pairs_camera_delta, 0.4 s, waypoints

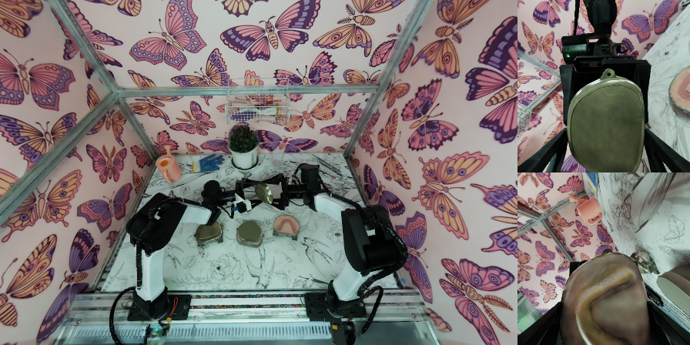R 33 79 751, -96 4 28, 14 93 33, 89. L 0 82 757, 98 -16 6, 13 93 34, 83. Camera 798, -1 -64 -77

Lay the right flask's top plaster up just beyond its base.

R: grip=-29 | L: grip=+13
